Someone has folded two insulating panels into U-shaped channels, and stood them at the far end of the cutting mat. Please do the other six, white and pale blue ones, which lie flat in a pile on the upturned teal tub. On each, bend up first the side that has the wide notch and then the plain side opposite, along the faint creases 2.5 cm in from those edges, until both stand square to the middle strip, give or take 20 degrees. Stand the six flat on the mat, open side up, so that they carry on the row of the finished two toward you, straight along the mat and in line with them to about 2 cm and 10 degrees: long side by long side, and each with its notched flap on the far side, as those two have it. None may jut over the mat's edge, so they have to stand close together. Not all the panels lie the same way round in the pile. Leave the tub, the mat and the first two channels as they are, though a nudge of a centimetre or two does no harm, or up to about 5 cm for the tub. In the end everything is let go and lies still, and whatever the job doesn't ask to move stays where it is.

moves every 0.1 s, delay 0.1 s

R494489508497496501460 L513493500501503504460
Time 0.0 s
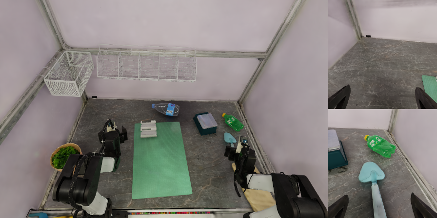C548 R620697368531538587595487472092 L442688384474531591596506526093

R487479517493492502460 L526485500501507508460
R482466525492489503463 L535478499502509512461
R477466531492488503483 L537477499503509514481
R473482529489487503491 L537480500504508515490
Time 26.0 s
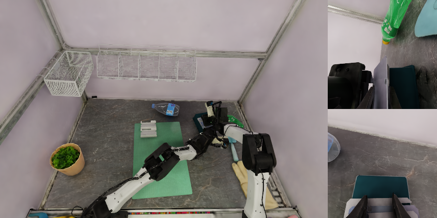C548 R582702425479558579597500526037 L590701399552523582507595469019

R494481521503500500500 L500500500500499500529
R493479524504500500500 L500500500500500500516
R493471521508500501500
R494471513508499501500
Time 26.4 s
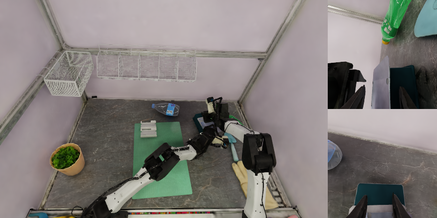C548 R582695429479556580597500525037 L590701399553523582507595469048

R496473501503499500540 L509499490500502500500
R499465494501499499540 L517499480500504500500
R501461487501499499537 L524499470500506500500
R503459484503499499517 L531499461500507500500
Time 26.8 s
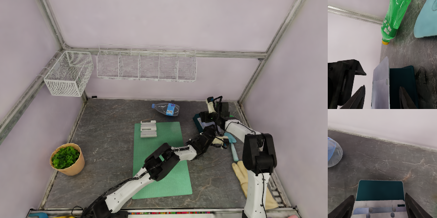C548 R583694425479562576597501525083 L591701397554523581506595469048

R504468485503499499509 L530500462500507500500
R506483481500499499500 L522489465500506500500
R507492477498499498500 L513478469500505500500
R504493483 L505479480
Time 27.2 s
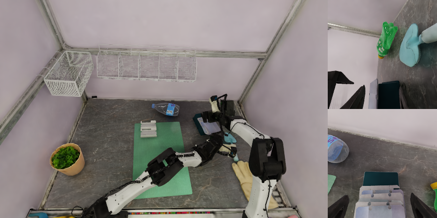C548 R585690417480565573597501525092 L600699384560523576504595469048

R502488487501499499500 L492476483
R502485491503499499500 L480481484
R503487487502499499500 L472485480498499502500
R503487492502499499500 L480487487
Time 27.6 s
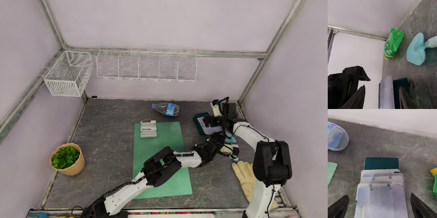C548 R587691409481570569597502524092 L594690380561524576503595468048

R501486500504498499500 L477485491500497499500
R498486506505498499500 L471489493500497499500
R497487508506498500500 L464496492499496501500
R497486508506498500500 L474496494500497500500
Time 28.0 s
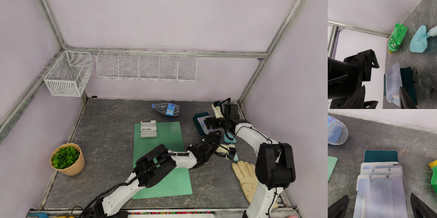C548 R588691407482571568597502524092 L586685376559524577503595468048

R496486509506498500500 L477497499500496499500
R497486509506499500500 L478502502500496499500
R497486509506499500500 L477508503499496500500
R497487508506499500500 L479509503499497500500
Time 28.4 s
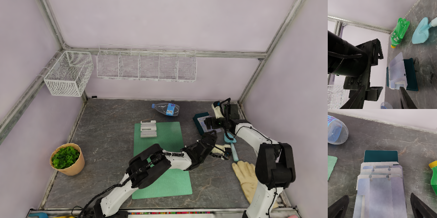C548 R588690408482570569597501525092 L579682375557522579505595469048

R497488507505499501500 L483506502499497500500
R497490505504500501500 L486505501
R497494503 L489504501
R498497502 L489506501499498500500
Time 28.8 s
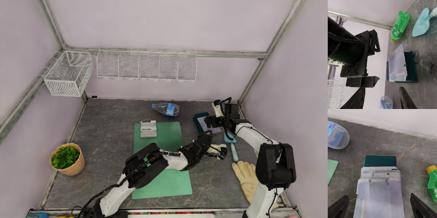C548 R588687409481567572597500525092 L575682375556522580506595470048

L488508501
L488509501499498500500
L491508501
L495507501
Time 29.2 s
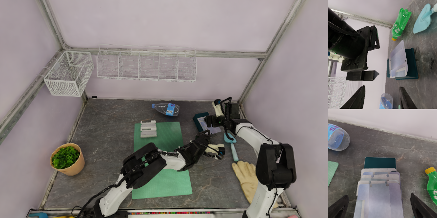C548 R588687410481567572597500525092 L572682375555522580506595470048

L497507501
L497507501
L497508501
L497508501
